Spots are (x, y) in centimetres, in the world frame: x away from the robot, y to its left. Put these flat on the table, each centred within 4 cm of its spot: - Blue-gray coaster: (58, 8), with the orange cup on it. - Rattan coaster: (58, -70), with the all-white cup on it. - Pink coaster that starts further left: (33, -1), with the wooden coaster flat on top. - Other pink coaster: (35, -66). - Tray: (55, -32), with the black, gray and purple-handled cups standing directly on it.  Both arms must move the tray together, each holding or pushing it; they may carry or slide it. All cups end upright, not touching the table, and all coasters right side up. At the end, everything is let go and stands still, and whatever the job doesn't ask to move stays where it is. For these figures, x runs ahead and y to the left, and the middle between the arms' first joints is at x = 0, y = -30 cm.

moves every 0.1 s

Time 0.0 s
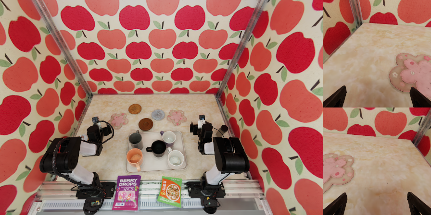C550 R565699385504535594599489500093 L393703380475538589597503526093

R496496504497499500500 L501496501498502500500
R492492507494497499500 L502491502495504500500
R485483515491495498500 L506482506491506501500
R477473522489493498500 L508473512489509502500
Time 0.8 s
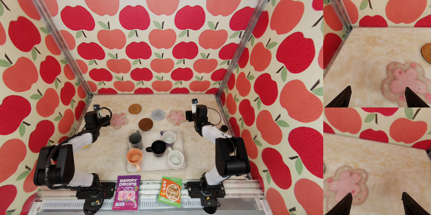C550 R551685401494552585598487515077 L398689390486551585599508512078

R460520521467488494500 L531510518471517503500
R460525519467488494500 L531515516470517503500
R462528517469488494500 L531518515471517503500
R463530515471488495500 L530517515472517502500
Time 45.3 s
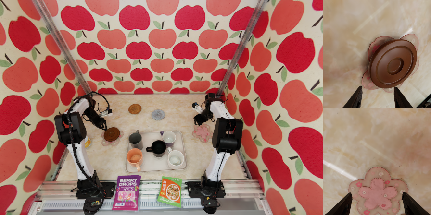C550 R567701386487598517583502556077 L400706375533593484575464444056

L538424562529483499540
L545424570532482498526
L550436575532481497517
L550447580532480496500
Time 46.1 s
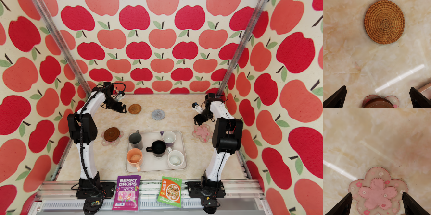C550 R567701386487598517583502556077 L424693404525595521590486458092

L543498588534480496500
L541501587535480495500
L538499582535482495500
L536497577535483495500
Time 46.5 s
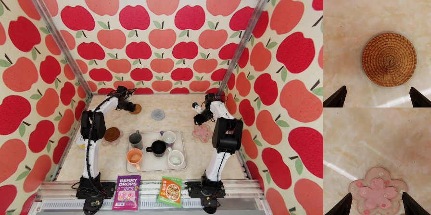C550 R567701386487598517583502556077 L436709422514590541596497472092

L531489569533485494500
L527483563532487493500
L523476555530489493500
L520481546525491494500
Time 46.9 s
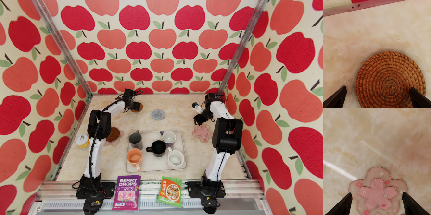C550 R567701386487598517583502556077 L442714433508581558599502483092

L516481535519494494500
L513482526515497495500
L510482520512499496500
L510482517510500496500
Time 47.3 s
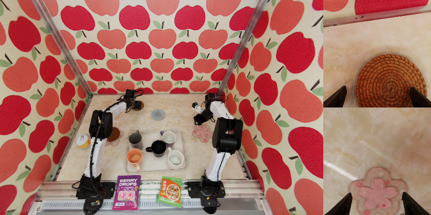C550 R567701386487598517583502556077 L443714437507577563599502487092

L510482516510500496500
L510482516510500496500
L510482515509500496500
L509483513508500497500
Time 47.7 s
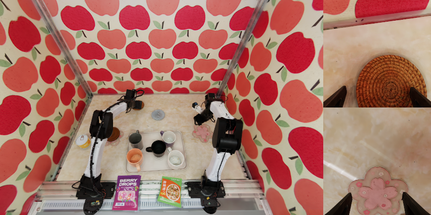C550 R567701386487598517583502556077 L444714439507576565599502487092

L507483511507501497500
L506483509506501497500
L504484508505501498500
L503485507504500498500
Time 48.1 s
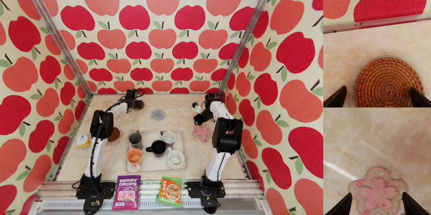C550 R567701386487598517583502556077 L445713440508574567599501487092

L503486505504500498500
L502490503502500498500
L501494500
L500495499
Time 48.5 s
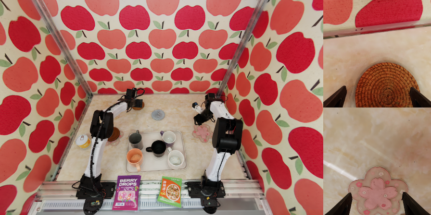C550 R567701386487598517583502556077 L445711441508572569599500488092

L500496499
L500496499
L500496499
L500496500
L500496500
L499496500
L499496500
L499496500
L499496500
L502487503502501500500
L504479507503502500500
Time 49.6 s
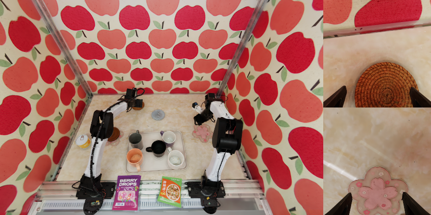C550 R567701386487598517583502556077 L446710441509572569599500487092

L509475515505503500500
L513477520505504500500
L515499521504505500500
L516531518500506502500
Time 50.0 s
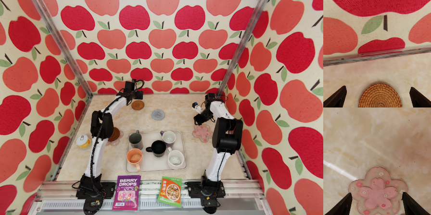C550 R567701386487598517583502556077 L448693449512562577599498486092

L512561509495506503500
L509569505494505504500
L506552501496504503500
L504531502499503502500
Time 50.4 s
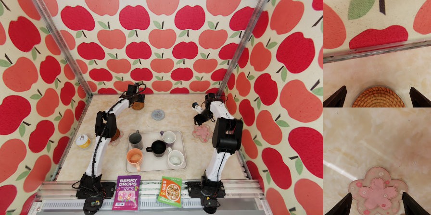C550 R567701386487598517583502556077 L451705451514565574598499483092

L504522502
L503523501
L503524500498502502500
L503525500498502502500
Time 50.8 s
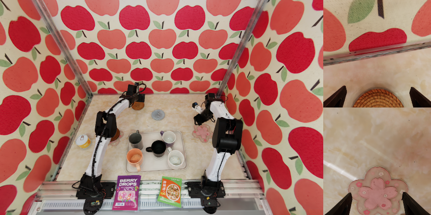C550 R567701386487598517583502556077 L451704452515564576598499482092

L502524499498501502500
L502521498
L501513498
L500505499
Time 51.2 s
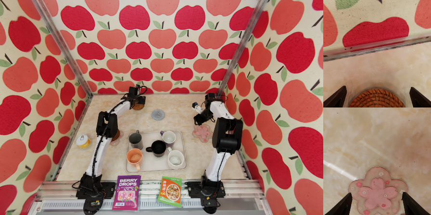C550 R567701386487598517583502556077 L452710452515565574598500480092

L499500501
L498499500
hold
hold
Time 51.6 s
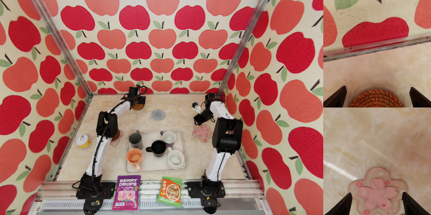C550 R567701386487598517583502556077 L452710452515565574598500480092

hold
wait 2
L498505500
L498511500
L498516500
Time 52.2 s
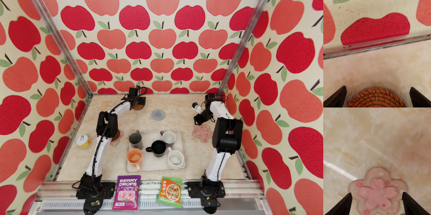C550 R567701386487598517583502556077 L452712451515566574598500480092

L498519502
L499519502
L499520502
L499517499
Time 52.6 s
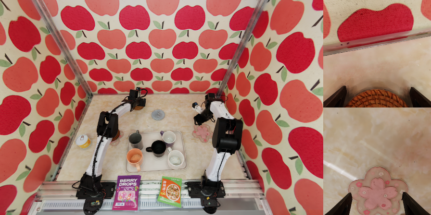C550 R567701386487598517583502556077 L452716451515565575598500480092

L498513498
L497514493
L496516489497500500500
L495518482495500501500
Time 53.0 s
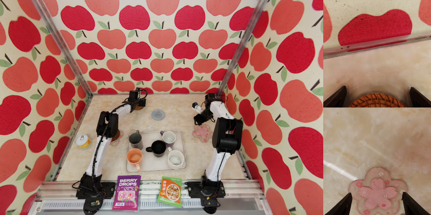C550 R567701386487598517583502556077 L452716452516560579598500480092

L494520477493500501500
L494521473491500502500
L494521471491500502500
L495522469491500502500
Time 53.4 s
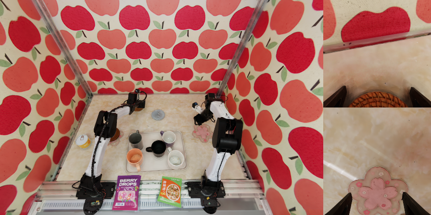C550 R567701386487598517583502556077 L451716448516558580598501480092

L496522468490499501500
L497522467490499501500
L498523467490500502500
L498523465490500502500
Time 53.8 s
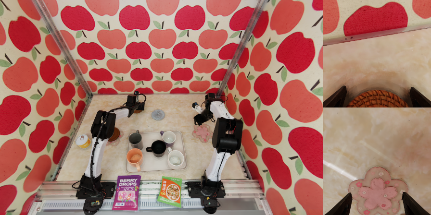C550 R567701386487598517583502556077 L450716442516558580598501480092

L498523465490500502500
L498523464489500501500
L498523464489499501500
L498523463489499501500
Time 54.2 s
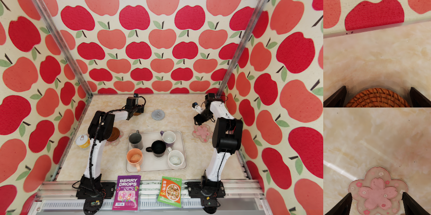C550 R567701386487598517583502556077 L450716437516557580598501480092

L498524461489499501500
L498524461489499501500
L498524461489500501500
L497524460489500501500
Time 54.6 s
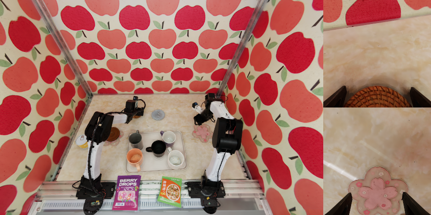C550 R567701386487598517583502556077 L450715430516557581598501480092

L497525459489499501500
L497525459489499501500
L497525459488499501500
L497525458488499501500
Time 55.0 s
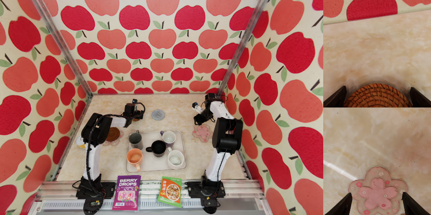C550 R567701386487598517583502556077 L450715421516557581598501480092

L497525457488499501500
L496525456488499502500
L496525457488499502500
L496524457488499502500
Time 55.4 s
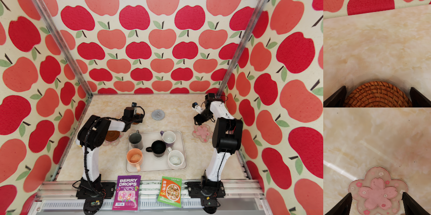C550 R567701386487598517583502556077 L450715413516557581598502480092

L495523457488499501500
L495522459488499501500
L495522461488499501500
L496519470489499501500
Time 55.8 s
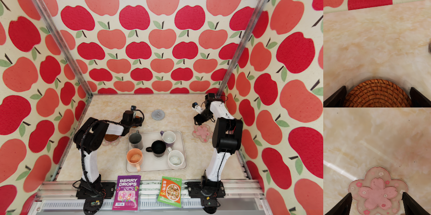C550 R567701386487598517583502556077 L450715405516557581598501480092

L496516476489499501500
L497510482489499501500
L497504484489499501500
L497495487490499501500
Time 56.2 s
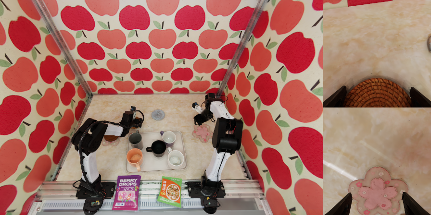C550 R567701386487598517583502556077 L449715403515560579598501480092

L498487491491499501500
L500482495494500500500
L502478498496500500500
L502479500
